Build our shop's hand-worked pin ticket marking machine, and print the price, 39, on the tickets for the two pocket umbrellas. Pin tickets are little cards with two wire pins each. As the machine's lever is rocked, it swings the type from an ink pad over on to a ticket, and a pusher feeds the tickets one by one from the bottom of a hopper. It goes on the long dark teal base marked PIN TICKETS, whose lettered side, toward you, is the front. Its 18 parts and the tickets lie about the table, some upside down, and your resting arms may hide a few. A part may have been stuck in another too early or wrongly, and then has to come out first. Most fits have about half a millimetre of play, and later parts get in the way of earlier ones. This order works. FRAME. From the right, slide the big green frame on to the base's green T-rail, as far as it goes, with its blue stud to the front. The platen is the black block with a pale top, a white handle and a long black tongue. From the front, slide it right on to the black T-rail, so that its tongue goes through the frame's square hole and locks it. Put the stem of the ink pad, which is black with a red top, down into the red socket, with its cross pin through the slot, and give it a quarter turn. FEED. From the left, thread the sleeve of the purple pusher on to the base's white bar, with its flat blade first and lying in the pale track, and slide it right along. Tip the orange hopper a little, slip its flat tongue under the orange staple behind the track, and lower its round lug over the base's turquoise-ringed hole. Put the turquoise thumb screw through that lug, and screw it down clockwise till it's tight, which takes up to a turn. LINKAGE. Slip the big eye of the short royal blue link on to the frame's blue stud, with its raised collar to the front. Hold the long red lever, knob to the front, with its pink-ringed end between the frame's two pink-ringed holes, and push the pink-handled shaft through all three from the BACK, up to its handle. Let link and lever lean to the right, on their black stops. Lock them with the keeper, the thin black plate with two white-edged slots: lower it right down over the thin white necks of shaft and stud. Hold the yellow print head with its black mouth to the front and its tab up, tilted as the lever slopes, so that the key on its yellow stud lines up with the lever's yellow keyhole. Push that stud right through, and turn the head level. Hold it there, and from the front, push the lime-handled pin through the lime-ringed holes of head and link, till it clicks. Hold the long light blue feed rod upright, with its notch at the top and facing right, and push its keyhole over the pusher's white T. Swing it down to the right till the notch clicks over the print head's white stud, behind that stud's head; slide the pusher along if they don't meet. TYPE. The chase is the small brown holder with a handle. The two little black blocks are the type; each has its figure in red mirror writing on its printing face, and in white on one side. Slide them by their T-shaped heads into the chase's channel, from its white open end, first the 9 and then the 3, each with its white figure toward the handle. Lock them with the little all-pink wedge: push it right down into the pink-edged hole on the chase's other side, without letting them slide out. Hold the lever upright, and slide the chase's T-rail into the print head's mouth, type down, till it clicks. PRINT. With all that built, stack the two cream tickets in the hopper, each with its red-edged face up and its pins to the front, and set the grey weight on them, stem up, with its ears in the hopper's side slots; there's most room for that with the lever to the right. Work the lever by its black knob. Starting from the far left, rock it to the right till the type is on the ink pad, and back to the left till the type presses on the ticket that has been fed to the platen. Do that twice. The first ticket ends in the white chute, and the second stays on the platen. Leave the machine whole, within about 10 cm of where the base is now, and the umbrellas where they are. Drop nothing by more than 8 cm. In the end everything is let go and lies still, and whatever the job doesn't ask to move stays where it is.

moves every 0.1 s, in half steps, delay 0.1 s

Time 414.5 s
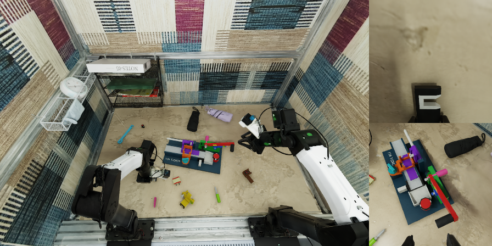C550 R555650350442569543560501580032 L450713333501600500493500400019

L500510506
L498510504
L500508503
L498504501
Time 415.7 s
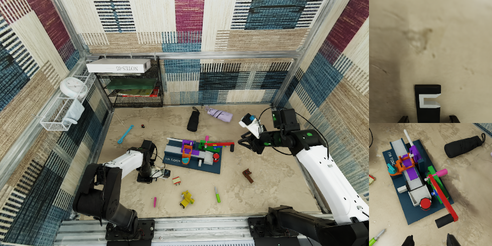C550 R555650350442569543560501580032 L450714333501600500493500400036

hold
hold
hold
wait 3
L499480493497500500500
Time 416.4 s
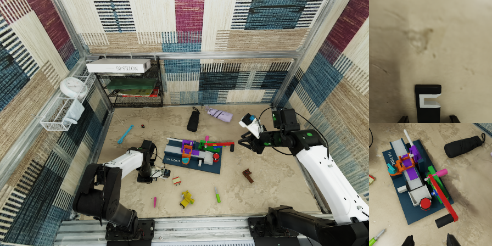C550 R555650350442569543560501580032 L450714333501600500493500400036

L497460487494500502500
L499442496497496500500
L503430510504492499500
L502446512503482500500
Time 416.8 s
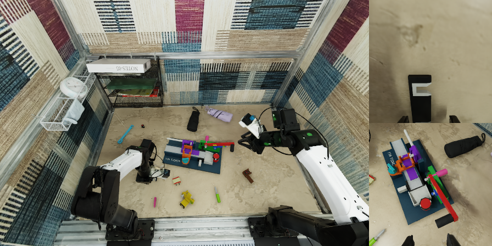C550 R555650350442569543560501580032 L450708333501600499495499400036

L501464504498476501500
L499482498496464501500
L500488500494456502500
L501490504494450502512
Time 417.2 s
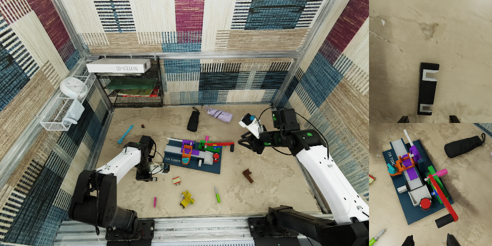C550 R555650350442569543560501580032 L450705332500600498510498400036

L502490509494446502512
L501492510494444502518
L502492509494442502512
L502492509494442502518
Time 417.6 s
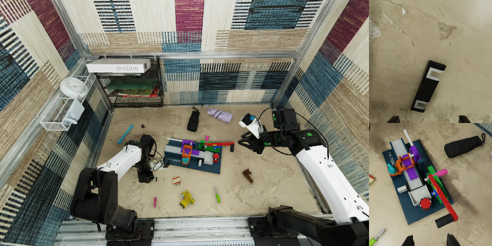C550 R555650350442569543560501580032 L450704333499600495535496406059

L502492509494440502512
L502494509493440504517
L502494509493440504512
L501494510494440505514
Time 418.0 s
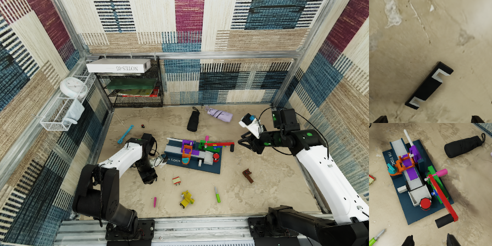C550 R555650350442569543560501580032 L450704333499600491559494419081

L499494508494440505508
L499494508494438505500
L499494508492438506500
L499494508494438508500
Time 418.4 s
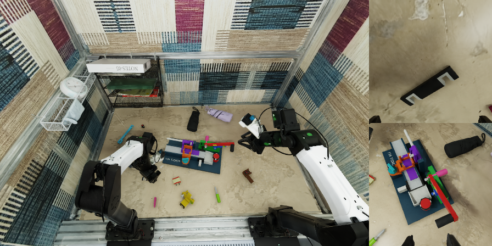C550 R555650350442569543560501580032 L449704334498599488579494439088

L499494508494440508500
L499494508494440508500
L499494508494442508500
L498494510494446508500
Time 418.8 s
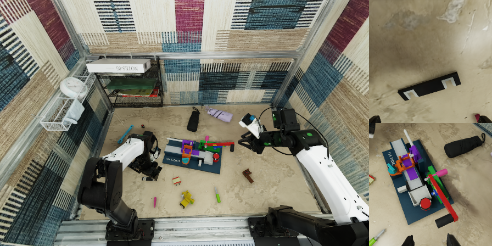C550 R555650350442569543560501580032 L449703334498599485593496464089

L496494508494450508500
L496494508494458508500
L496496508495464507500
L498496507497472505500
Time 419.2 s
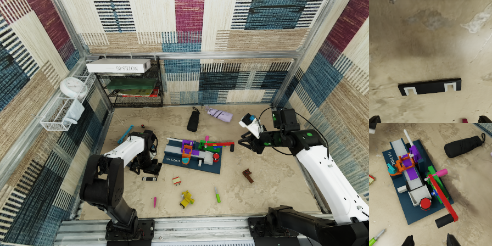C550 R555650350442569543560501580032 L449703335498598482599499484089

L497496505498480504500
L495496507498488504500
L496496508498492501500
L496496508
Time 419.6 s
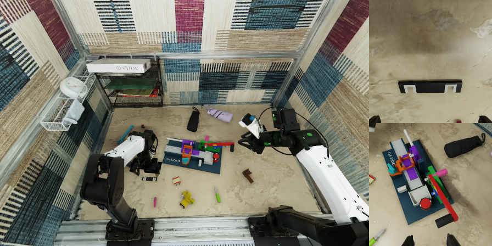C550 R555650350442569543560501580032 L449703334498598481600500491089

L496496508
L497496505
hold
hold
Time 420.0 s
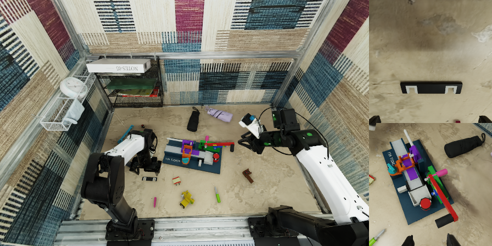C550 R555650350442569543560501580032 L449703335498598481600500493089

hold
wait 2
L504514505504502499500
L506528508507502499500
L508540504507502499500
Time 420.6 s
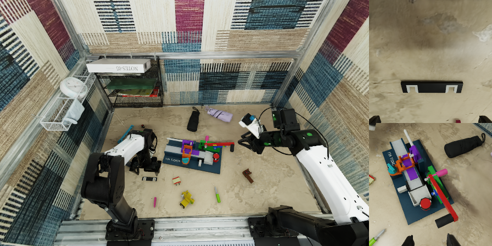C550 R555650350442569543560501580032 L449703336499598482600500493089

L509548498506502500500
L506538498
L506534500
L506530500
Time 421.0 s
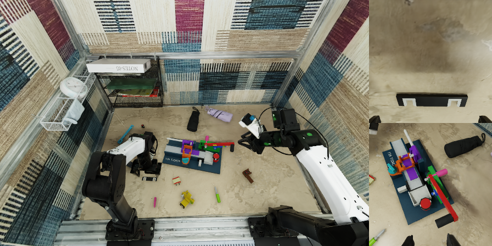C550 R555650350442569543560501580032 L449708335499598483600500494089

L505530496
L503530495500504500500
L506522498
L505522496
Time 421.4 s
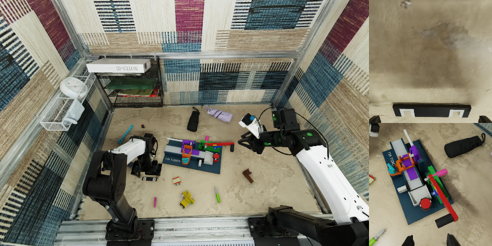C550 R555650350442569543560501580032 L449711335499598482600500494089

L504522492
L504522489
L504518492
L505514496
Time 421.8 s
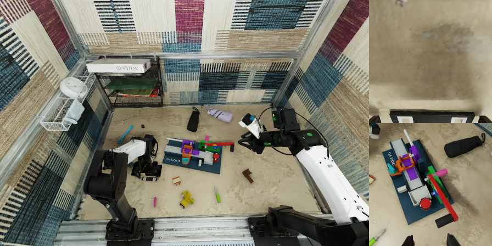C550 R555650350442569543560501580032 L449713334499598482600500494089

L505510496
L505510496
L505510493500504500495
L505510493500504500495
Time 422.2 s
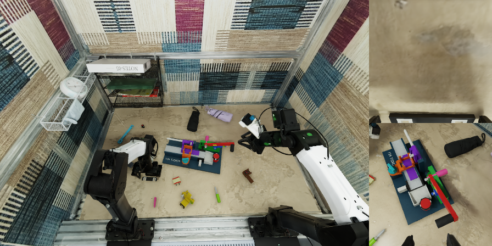C550 R555650350442569543560501580032 L449713335499599483600500494087

L503508495500504500494
L503506497500502500494
L502504499500502500495
L500504500
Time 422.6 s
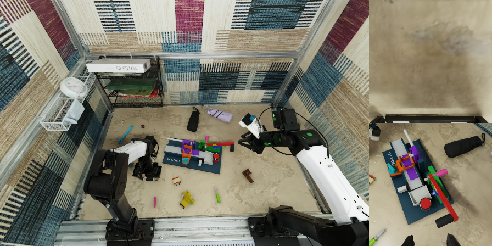C550 R555650350442569543560501580032 L449714334499598483600500493079

hold
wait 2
L500502500500500500495
L500502500500500500495
hold
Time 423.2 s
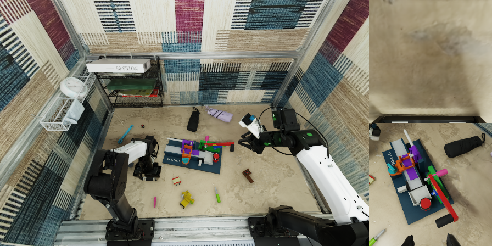C550 R555650350442569543560501580032 L449714334499599483600500493077

hold
hold
L500502500500500500495
L500502500500500500507
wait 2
